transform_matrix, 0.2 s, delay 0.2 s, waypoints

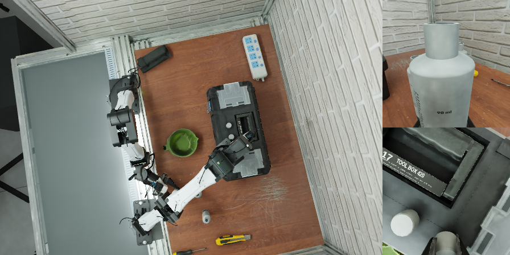R 432 -22 203, 34 23 -91, 55 -84 0, 20. L 173 -180 118, 82 -58 -1, -58 -82 0, 34. Camera 260 -65 1332, 1 13 -99, 99 -12 -1
right matrix: 0.765 0.546 0.342 0.432 0.496 -0.838 0.228 -0.022 0.411 -0.005 -0.912 0.203; gripper: 0.020
left matrix: 0.004 -0.577 0.817 0.173 -0.006 -0.817 -0.577 -0.180 1.000 -0.003 -0.007 0.118; gripper: 0.034

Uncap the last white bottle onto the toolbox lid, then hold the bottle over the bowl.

right matrix: 0.764 0.553 0.333 0.429 0.504 -0.833 0.226 -0.022 0.402 -0.005 -0.915 0.203; gripper: 0.000
left matrix: 0.001 -0.583 0.813 0.173 -0.010 -0.813 -0.583 -0.180 1.000 -0.008 -0.007 0.118; gripper: 0.000
